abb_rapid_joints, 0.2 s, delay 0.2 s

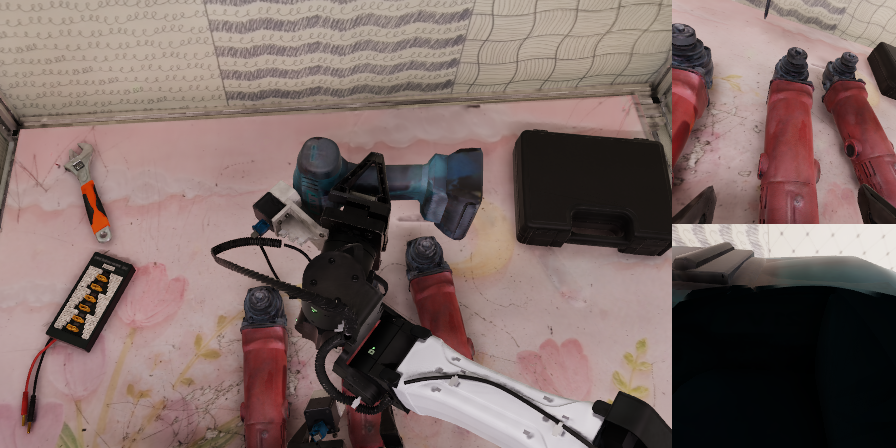R joints 54 118 88 35 71 -96, 433 16 295, 95 -30 2, -1 3 100, 61. L joints -77 91 38 -3 -61 -70, 212 38 99, 90 -7 -42, 6 -95 30, 88. Camera 59 60 899, 46 0 -89, 0 -100 0
T_ROB_R: MoveAbsJ [53.6,117.5,87.6,34.9,70.7,-95.6], vmax, fine, tool0;
T_ROB_R: g_MoveTo 60.7;
T_ROB_L: MoveAbsJ [-76.9,90.5,38.0,-3.0,-60.8,-70.5], vmax, fine, tool0;
T_ROB_L: g_MoveTo 87.7;

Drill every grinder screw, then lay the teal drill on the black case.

T_ROB_R: MoveAbsJ [52.9,115.4,85.3,34.6,70.5,-96.3], vmax, fine, tool0;
T_ROB_R: g_MoveTo 21.3;
T_ROB_L: MoveAbsJ [-76.9,91.2,38.4,-2.9,-60.9,-70.4], vmax, fine, tool0;
T_ROB_L: g_MoveTo 88.9;
